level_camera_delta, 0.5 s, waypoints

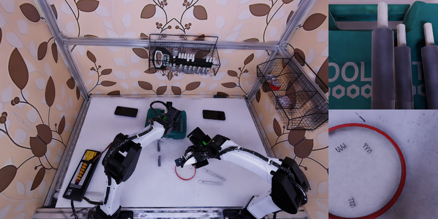R 154 822 349, -25 96 14, -35 -22 91, 19. L 44 807 566, 8 75 66, 99 -2 -10, 13. Camera 909, 2 77 63, 100 -3 0

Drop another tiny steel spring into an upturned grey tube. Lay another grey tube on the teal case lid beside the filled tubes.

R507505507501489491499 L494521498497497505488
